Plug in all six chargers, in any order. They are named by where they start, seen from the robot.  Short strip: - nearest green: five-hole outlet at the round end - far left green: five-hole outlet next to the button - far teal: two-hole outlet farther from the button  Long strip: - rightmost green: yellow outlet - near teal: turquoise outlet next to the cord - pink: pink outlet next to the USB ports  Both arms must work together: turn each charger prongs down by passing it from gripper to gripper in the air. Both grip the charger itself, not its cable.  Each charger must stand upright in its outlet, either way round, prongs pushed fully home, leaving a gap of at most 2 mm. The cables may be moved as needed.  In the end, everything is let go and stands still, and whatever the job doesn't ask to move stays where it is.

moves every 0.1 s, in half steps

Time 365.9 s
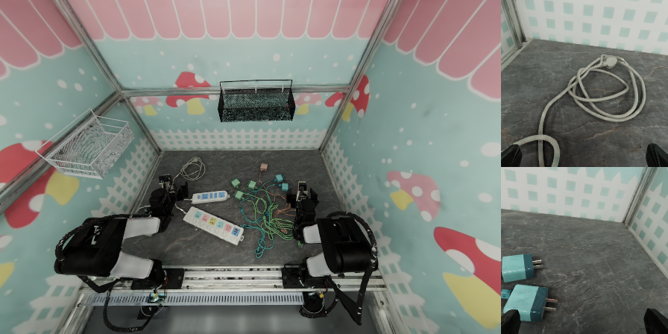C551 R563675357518520596597481485093 L400676365486532594599495516093

R497510528491504515500 L519502510490510505500
R494520557485506528500 L538504518479518508500
R484530604471518555491 L569494523465534515492
R477540633459528576491 L595478527456548520492
R468544630447546592491 L608466499448558523491
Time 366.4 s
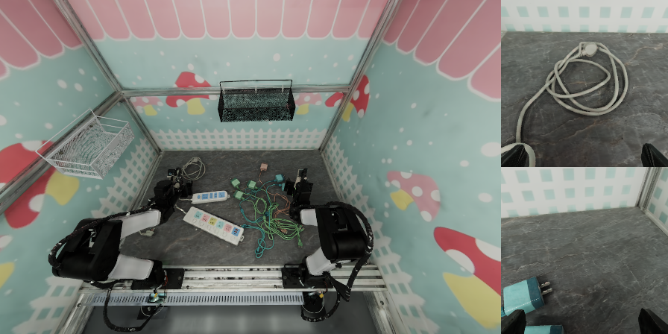C551 R561676376518535592598504479084 L410675369497546589600503502085

R466556606433558599495 L612470469438564526495
R465556558425574598493 L605472423432568527493
R470552517419586592495 L598470394428570527495
R475536466417600578493 L581460363430566523493
R477518432416608566495 L568452349434564521500
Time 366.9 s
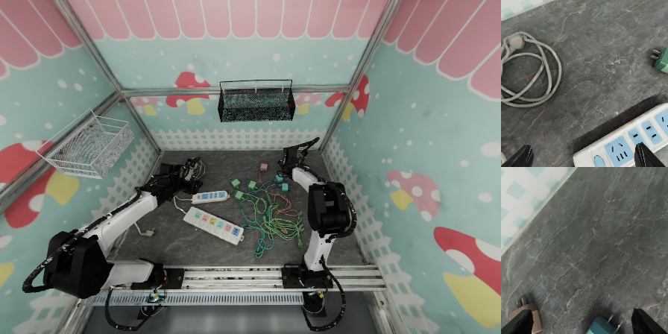C551 R553675396519573565565541436073 L430663360519574565591511460074

R483502387417618550493 L548450337439558516494
R488490356415624536495 L534448334445552513500
R499524343417616516492 L521456349453542511493
R505558343418604502495 L513460368461536508495
R511588366429574493493 L505476407472524505500
